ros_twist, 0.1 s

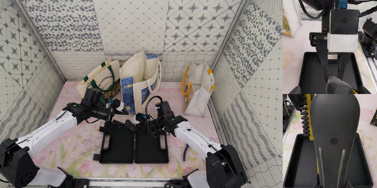R 232 -40 174, 0 88 -48, 100 -2 -2, 26. L 247 15 249, -6 -92 -39, -100 4 7, 69. Camera -112 -74 885, 63 2 -77, 1 -100 -1

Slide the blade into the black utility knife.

right_twist: {linear: {x: 0.006, y: -0.002, z: 0.003}, angular: {x: 0.00, y: 0.00, z: 0.00}}
right_gripper: {position: 0.000}
left_twist: {linear: {x: -0.074, y: -0.006, z: -0.012}, angular: {x: 0.03, y: 0.03, z: 0.00}}
left_gripper: {position: 0.070}
